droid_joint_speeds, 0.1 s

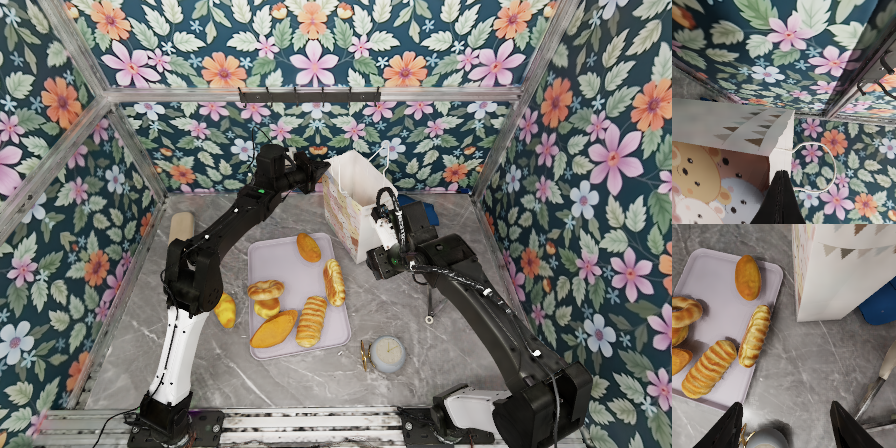R joints 23 74 73 -53 -5 -1, 309 -165 237, 51 29 -81, 44 -90 -4, 63. L joints -22 136 124 3 28 -85, 600 -32 273, 62 -77 -16, 9 -13 99, 0. Camera -124 -52 893, 63 -1 -77, -1 -100 0

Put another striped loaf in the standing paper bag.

[0.35, 0.36, 0.04, 0.08, 0.26, 0.40, 0.34, 0.00, 0.00, 0.00, 0.00, 0.00, 0.00, 1.00]
